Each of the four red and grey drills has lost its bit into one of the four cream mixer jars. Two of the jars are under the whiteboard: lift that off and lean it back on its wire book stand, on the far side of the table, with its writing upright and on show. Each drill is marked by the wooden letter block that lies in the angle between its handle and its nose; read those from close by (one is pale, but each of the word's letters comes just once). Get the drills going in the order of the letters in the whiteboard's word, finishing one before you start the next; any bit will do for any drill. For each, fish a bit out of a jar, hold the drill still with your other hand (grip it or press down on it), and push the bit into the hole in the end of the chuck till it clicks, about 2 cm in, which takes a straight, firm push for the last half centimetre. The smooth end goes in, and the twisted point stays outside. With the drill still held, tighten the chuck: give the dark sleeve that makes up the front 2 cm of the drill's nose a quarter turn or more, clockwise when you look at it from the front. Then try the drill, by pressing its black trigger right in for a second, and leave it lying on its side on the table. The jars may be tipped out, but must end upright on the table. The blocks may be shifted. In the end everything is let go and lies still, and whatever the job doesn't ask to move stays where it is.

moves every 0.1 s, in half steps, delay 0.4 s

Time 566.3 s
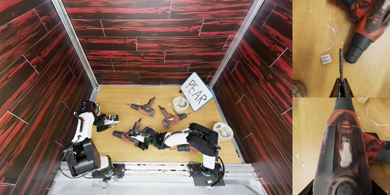C551 R483719329428566522528498596068 L437695344531593520523513404004

R552498492499488496490 L530530461484516495497
R552498492499488496490 L528528462484516495497
R552498492499488496490 L527528460484516495497
R549498491499486496490 L525528460483516493497
R551498490499486496490 L526528458481516493497
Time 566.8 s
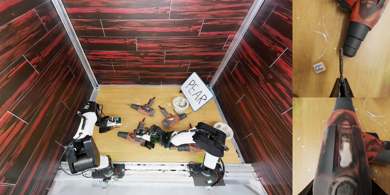C551 R492719329427566518523499597068 L441698342534593513514508401004

R551498490499486496490 L526526458481516493497
R551498490496486495490 L528526455481516493497
R551500490496486495490 L527524454481514493497
R551498488497486497490 L523522453482512495497
R552498486497484497490 L520520456484510495497
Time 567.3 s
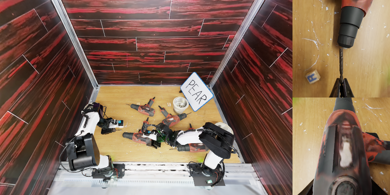C551 R501719330426566515518498598068 L444701339536593506506504400004

R548496487497484499490 L515516462484508495497
R542494487497486499490 L512514465486506496497
R533492485497486499490 L511510467486504496497
R525492488497490499490 L509508468486504496497
R520492490498492501490 L509508468488502495497
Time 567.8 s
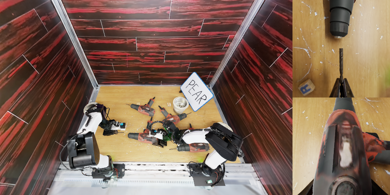C551 R512719331426566511513498599068 L448704336538593499498500400004

R517490493498494501490 L509508468488502495497
R510490491 L508508472489502497497
R505490490 L505502482491502499497
R500492485496494501490 L503500491
R498494480496492499490 L500500494
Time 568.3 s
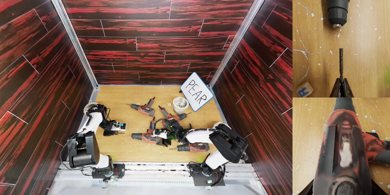C551 R518719332425566509510498600068 L449705335538592497496498400004

R497496476494490500490
R497496476494490500490
R499496477494490500490
R499496477494490500490
R497496478494490500490
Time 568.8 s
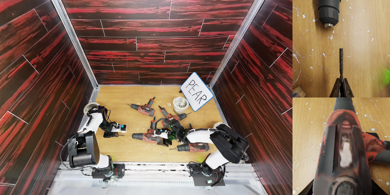C551 R519719332425566508509498600068 L450706332539592492495494400004

R497496476494490500490
R497496476494490500490
R499496477494492500490
R498496482494494500490
R497496484494494502490
R496496487494496502490
R494496489496496501490
R495496491
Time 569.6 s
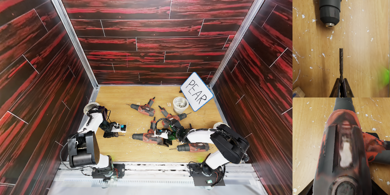C551 R520719331426566507508498600068 L450706332539592492495494400004

R494498494
R494498495
R495498497
R496498499
R497498503
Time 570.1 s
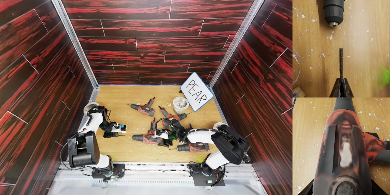C551 R520719330426567505507500600068 L450706332539592492495494400004

R497498503
R497498505
R497498505
R497498505
R497498505
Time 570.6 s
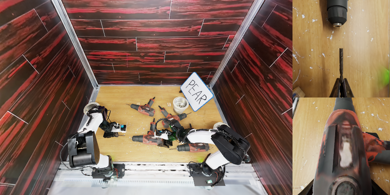C551 R519719329426567503505501600068 L450706332539592492495494400004

R497498505
R497498505 L502508512504498501497
R497498505 L503516522509496501497
R499498503 L512536525509496501497
L520546523506496500497
L523548520506496500497
L519538521506494500497
R499500503 L516528518506494500497
R501500502 L514520512504494499497
L513516506501496497497
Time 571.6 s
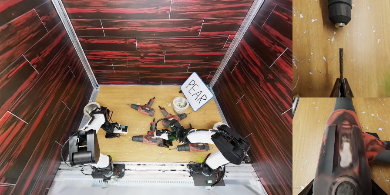C551 R519719329426567503505501600068 L452711333539592493494495400004

L513514502
R500500500 L513514500499496498497
L514514498497498499497
L514512498
L509508501
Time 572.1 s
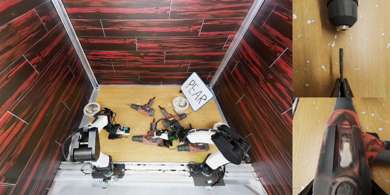C551 R519719329426567503505501600068 L454717333538592493493496400004

L505504503
L504502505
L504500505
L503500503
L503500503
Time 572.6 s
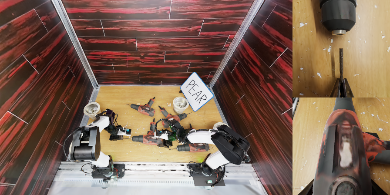C551 R519719329425566504505500600068 L456719332538592491492494401004

hold
hold
hold
hold
hold
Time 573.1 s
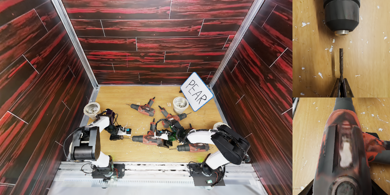C551 R519719329425566504505500600068 L456719333538592492494494400004

hold
L502500499
L506502498497500499497
L508502499
L510502499
L512500498
L510500499
L508500498
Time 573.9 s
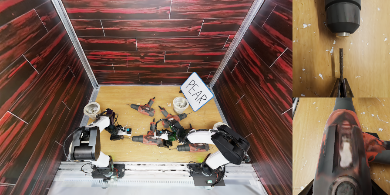C551 R519719329425566504505500600068 L457719333539592492494494400004

L504498501
L503498503
L501496504
L499496504
L499496504
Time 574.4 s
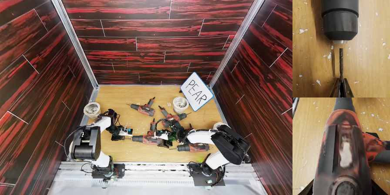C551 R519719329425566504505500600068 L459720332539592491494493400004

L499496503
L499496503
L499496503
L501496502
hold
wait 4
